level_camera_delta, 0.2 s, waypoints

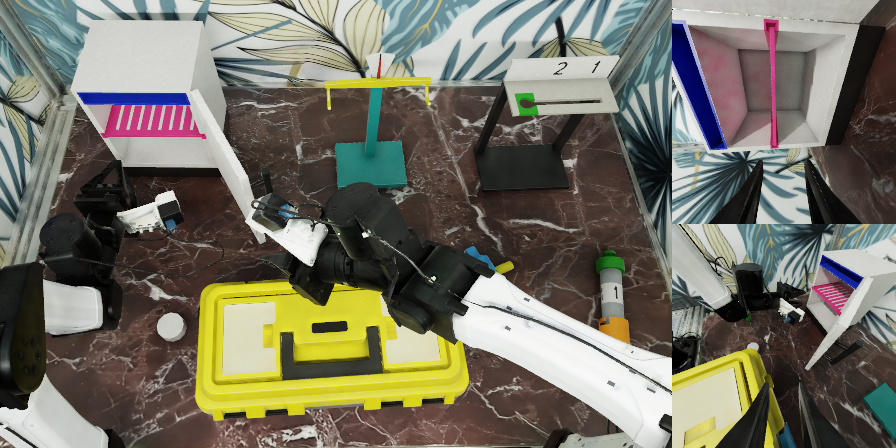R -79 611 273, -79 51 34, 37 -4 93, 30. L -352 722 456, 2 11 99, 3 99 -11, 42. Camera 843, 0 89 45, 100 0 0

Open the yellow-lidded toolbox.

R530503482502471500499 L514478463482506491501
